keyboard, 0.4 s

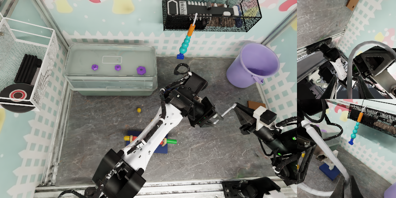R 361 486 191, -59 10 80, 74 -32 59, 7. L 285 510 142, 87 40 -29, 49 -73 47, 29. Camera 750, 6 91 40, 100 -7 0

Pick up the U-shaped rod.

R> x7 L> d1 r1 x1
